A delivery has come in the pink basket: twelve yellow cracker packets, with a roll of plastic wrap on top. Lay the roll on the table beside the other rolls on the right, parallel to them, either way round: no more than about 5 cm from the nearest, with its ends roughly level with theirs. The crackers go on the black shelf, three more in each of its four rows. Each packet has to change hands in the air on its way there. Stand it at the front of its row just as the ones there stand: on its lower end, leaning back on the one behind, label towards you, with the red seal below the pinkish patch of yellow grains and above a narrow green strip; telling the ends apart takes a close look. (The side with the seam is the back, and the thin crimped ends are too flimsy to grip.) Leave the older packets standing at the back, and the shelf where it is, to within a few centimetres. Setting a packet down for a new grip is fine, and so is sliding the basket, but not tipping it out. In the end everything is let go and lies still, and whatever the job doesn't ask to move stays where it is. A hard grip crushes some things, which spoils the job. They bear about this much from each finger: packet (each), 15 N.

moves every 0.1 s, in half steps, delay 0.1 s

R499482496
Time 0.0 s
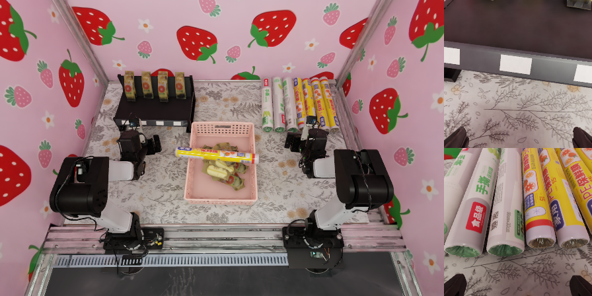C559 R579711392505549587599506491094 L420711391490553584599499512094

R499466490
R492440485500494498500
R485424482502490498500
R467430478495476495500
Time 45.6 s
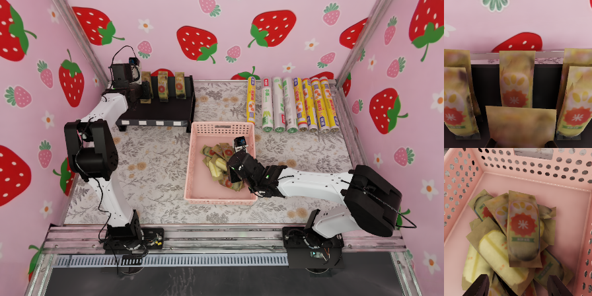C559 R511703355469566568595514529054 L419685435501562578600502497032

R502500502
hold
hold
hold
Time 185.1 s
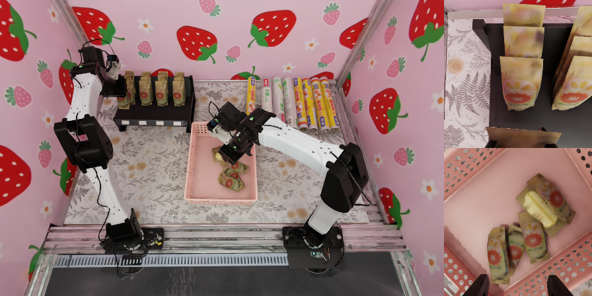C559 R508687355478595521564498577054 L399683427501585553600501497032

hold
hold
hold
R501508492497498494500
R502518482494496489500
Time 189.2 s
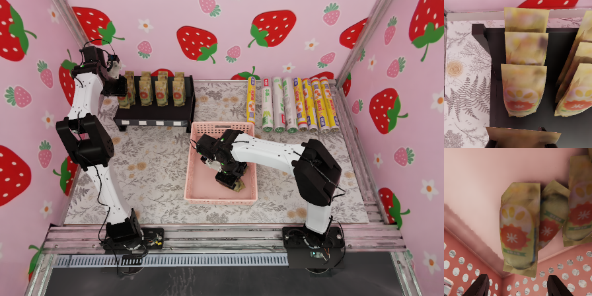C559 R512706339511599505552490585054 L398684429501585553600501497032

R506530499 L506510511
R506530501 L506510511
R504526501 L505508509
R506526501 L505510509
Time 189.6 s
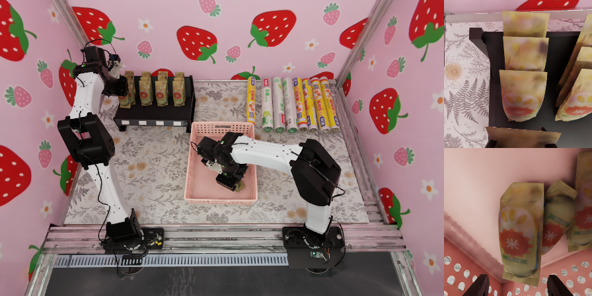C559 R512709339511599505552490585054 L399685430501585553600501497032

R506526501 L505510509500500502500
R506530501 L506512511
R506530503 L506514511
R508532503 L506514513
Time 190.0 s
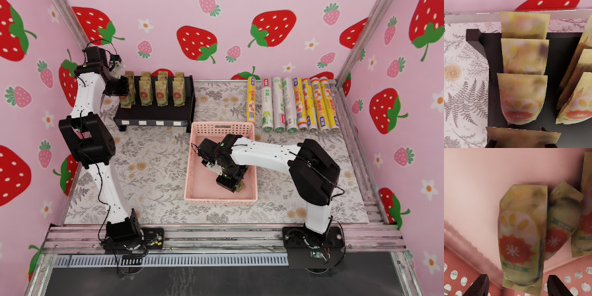C559 R512712339511599505552490585054 L399687431501585553600501496032

R508530503 L503516510
R508530503 L505516507
R506530503 L503516506
R506528503 L504520503
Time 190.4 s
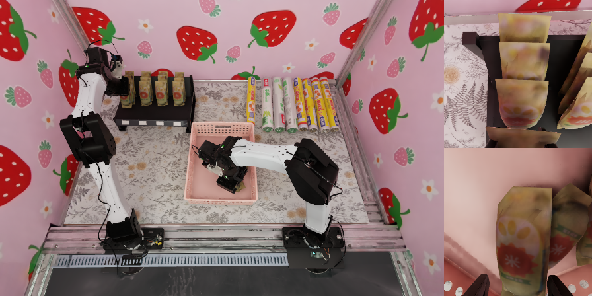C559 R512714339511599505552490585054 L399687433501584553600502496032

R508522503500500500495 L506522499
R508516503500500500495 L506524497
R508512501500500500495 L505520495
R508512501500500500495 L505518495
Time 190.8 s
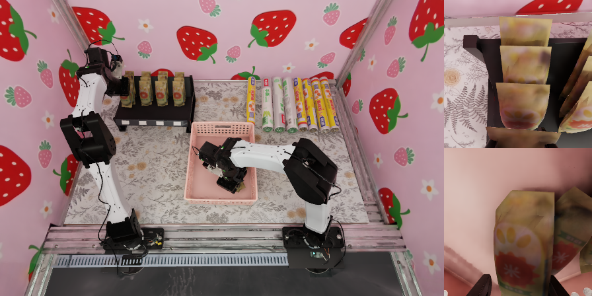C559 R512716339511599505553490584049 L399688433500584554600502496032

R508512501500500500495 L505518495
R508508501500500500495 L505518495
R502502502500500500495 L505514495
R500500500500498500495 L504506497
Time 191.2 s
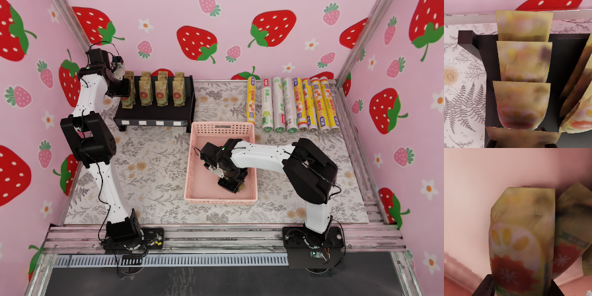C559 R513718339512599505553489584042 L399690433500585553600502496032

R498498500500498500495
R500498500500498500495
R500498500500498500495
R500500500500498500495
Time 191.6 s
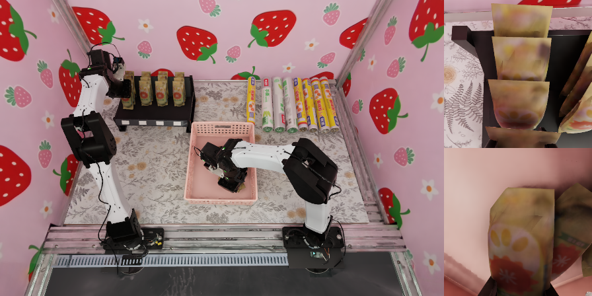C559 R513718339511599505553489584035 L400690433500585553600502496032

R500500500500500500495
hold
hold
hold
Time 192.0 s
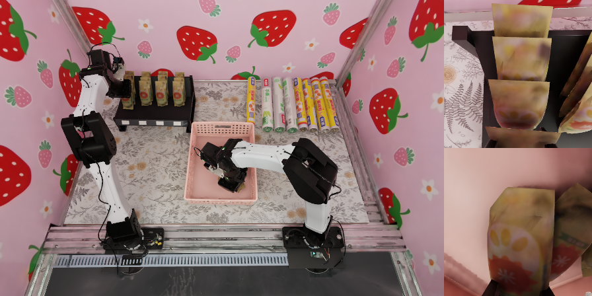C559 R513718340512599505552489585030 L400690433500585553600502497032

hold
L500498500500500500521
L500498500500500500521
L500498500500500500511
hold
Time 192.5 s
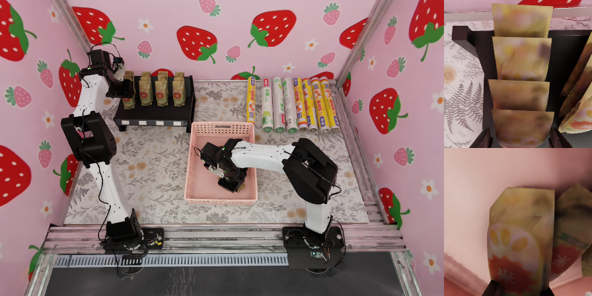C559 R513718340512599505552489585030 L400690433500585553600502497052

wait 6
R500480500
R500462500
R502430500
R503404504503502504500
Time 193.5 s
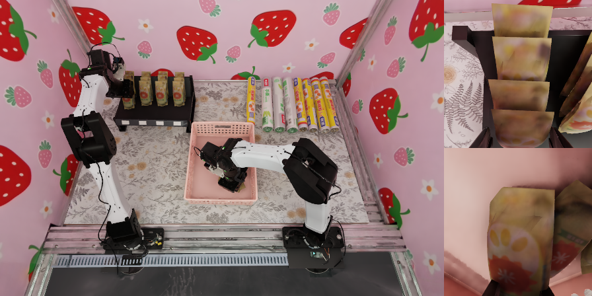C559 R514716339513599505552489585030 L400690433500585553600502497052

R528380512503510508500
R555368521505516509500
R578388524503522510500
R582412521503522510500
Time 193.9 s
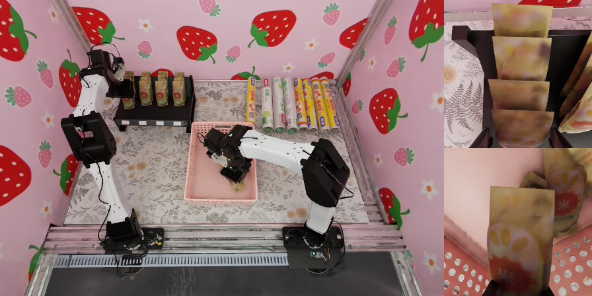C559 R519699344508599507560489579030 L400690433500585553600502497052

R579434518501520508500
R553458507499510506500
R558474508499510508500
R564484512501514510500
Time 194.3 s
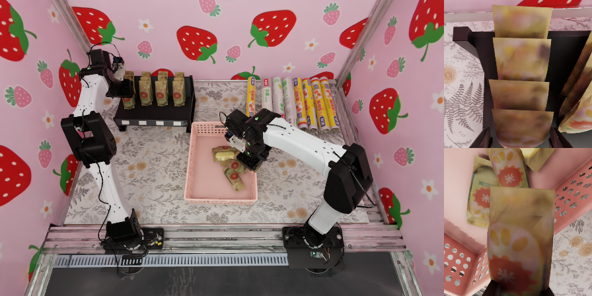C559 R529692348506599509569490572030 L400690433500585553600502497052

R577486520502518514500
R551484517506514513500
R543498520506510515500
R541514521506510515500
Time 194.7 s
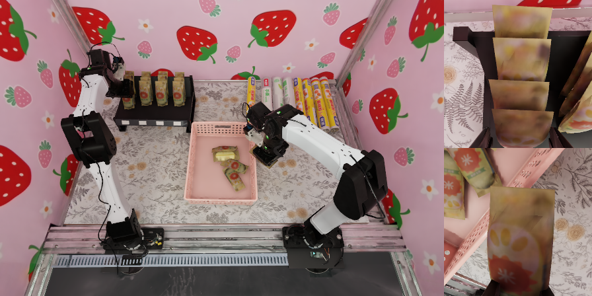C559 R541691351504600508577491563030 L400690433500585553600502497052

R556526529506516517500
R540514525508510515500
R526524525510506517500
R518538526512504517500
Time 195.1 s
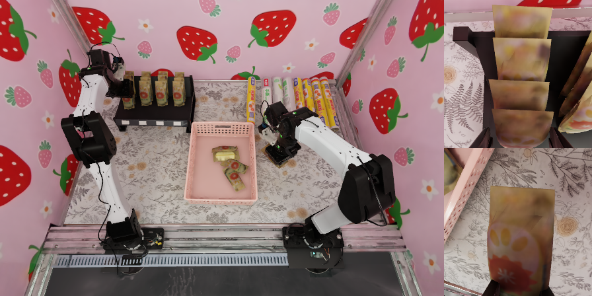C559 R552696354502600508584494554030 L400690433500585553600502497052

R524556527510508517500
R512566527510506515500
R492570527512500513500
R479554523511496511500
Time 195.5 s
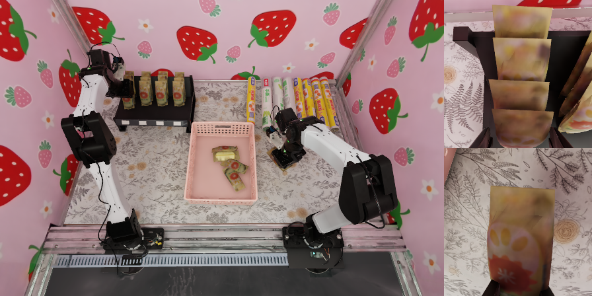C559 R557706355499600508587497549030 L400690433500585553600502497052

R475550522510496511500
R473546522509496509500
R472546516507496509500
R475544511505496507500
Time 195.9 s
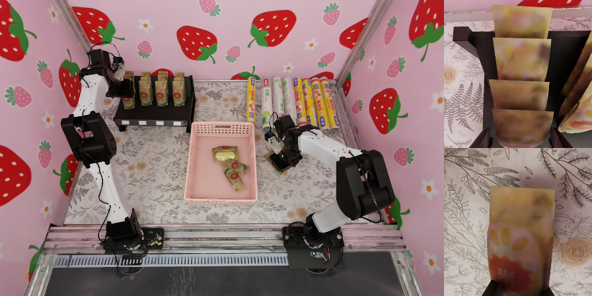C559 R557715356498599511587497549030 L400690433500585553600502497052

R477526511505496507500
R481510513507498507500
R481502511505498507523
R484500504503498506523
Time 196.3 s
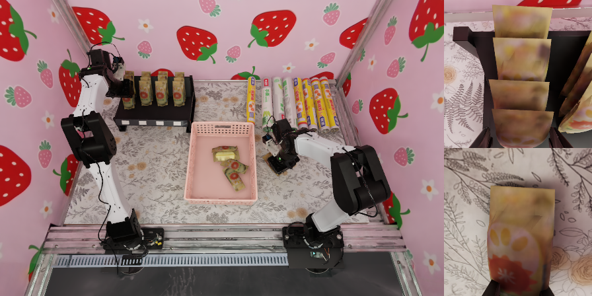C559 R555720357497599512587496550035 L400690433500585553600502497052

R486500500501498506513
R486500500
R488502500
R492502499
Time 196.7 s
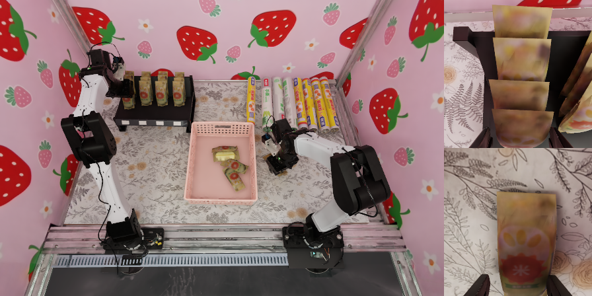C559 R554719358495599513586497550053 L400690433500585553600502497052

R497482496503500504500
R501462494507500505500
R506454487517500510500
R512450482526500515500
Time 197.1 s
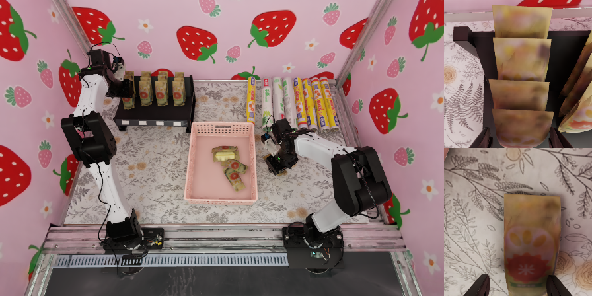C559 R553718357493599515586498551053 L400690433500585553600502497052

R517464474535500520500
R517474480539500523500
R511480494533498518500
R507478505535498518500
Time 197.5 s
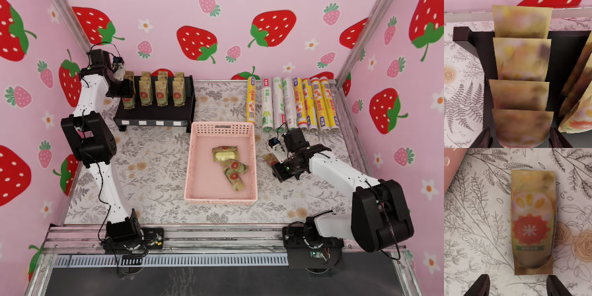C559 R557714350484594530587500549053 L400690433500585553600502497052

R501476510534496516500
R506480501534496516500
R501478508528496510500
R502478512526496511500
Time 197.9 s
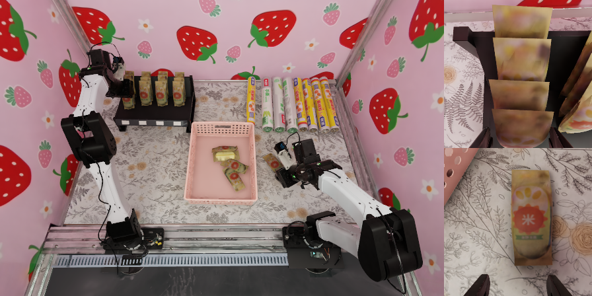C559 R558714348477589540587500549053 L400690433500585553600502497052

R501480510526496511500
R506480503526498511500
R504478503526498511500
R503478506523496509500
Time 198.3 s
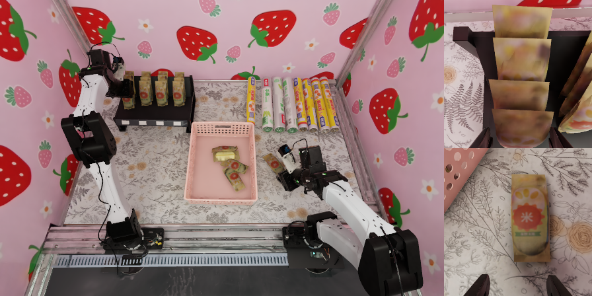C559 R559713347473583548587500548053 L400690433500585553600502497052

R501482510519496506500
R499486510512496502500
R498486512510496501500
R500486512510498501500
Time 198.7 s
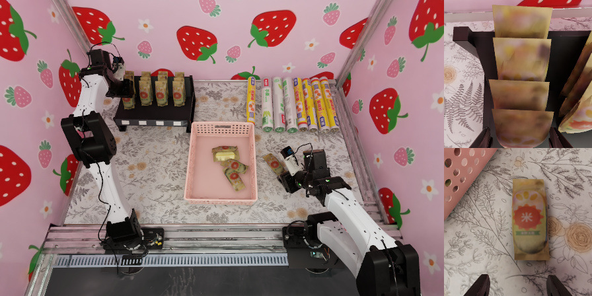C559 R559713346470580552587501549053 L400690433500585553600502497052

R500486512510498501500
R500486512510498501500
R502488512508498501500
R501492508
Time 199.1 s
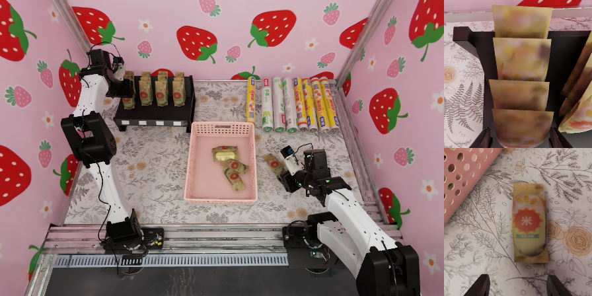C559 R559711347469578554587500550053 L400690433500585553600502497052

R501496504
hold
hold
hold
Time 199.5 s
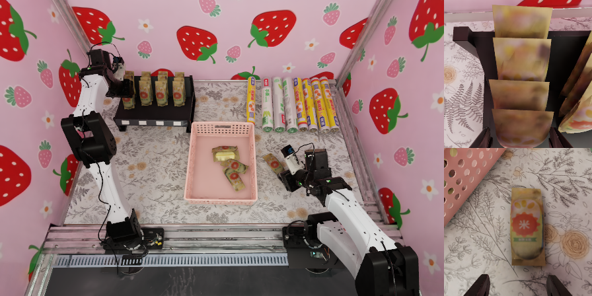C559 R559711348469577555587499550053 L400690433500585553600502497052

hold
R501504504
R501508508
R502512512
R502514514
R500518514
R500514514
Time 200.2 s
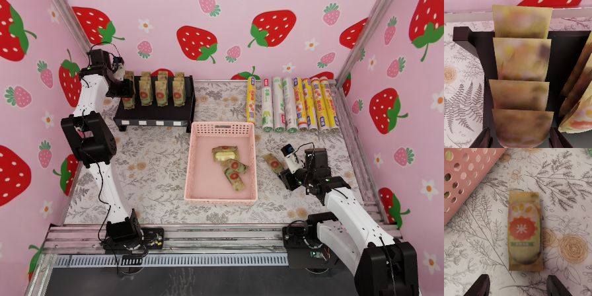C559 R559712350469577556587499550053 L400690433500585553600502497052

R498512516
R498512516
R498512516
R498514514
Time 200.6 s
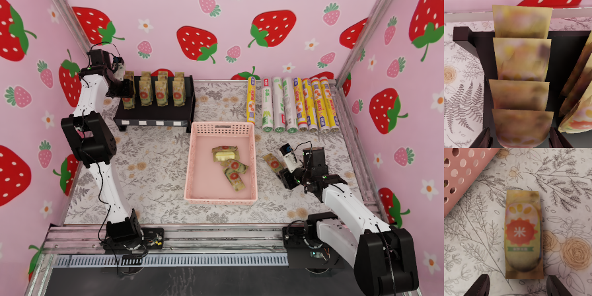C559 R559715352469578555586499550053 L400690433500585553600502497052

R498516514
R496516515
R498512512
R495510511
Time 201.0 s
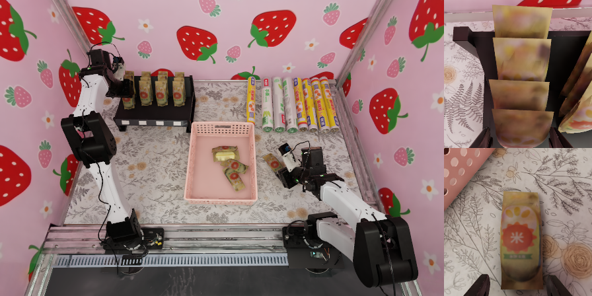C559 R558717354469578554587499550053 L400690433500585553600502497052

R495512511
R493516511
R493518511
R491516511
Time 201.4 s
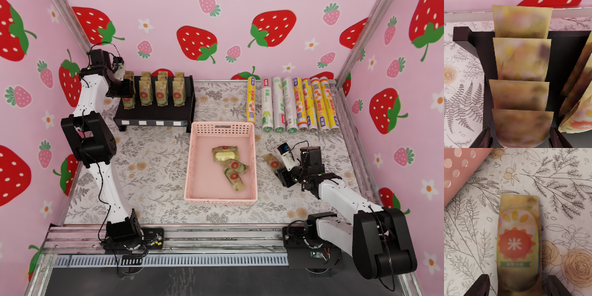C559 R558719355469578555586499551053 L400690433500585553600502497052

R495510509
R497512508
R497514510
R497520510
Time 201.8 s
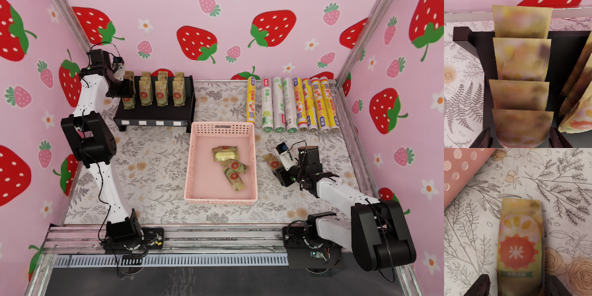C559 R557720356468577555586499551053 L400690433500585553600502497052

R497518510
R499512508500504498495
R501506506500504498495
R503506504500504498495
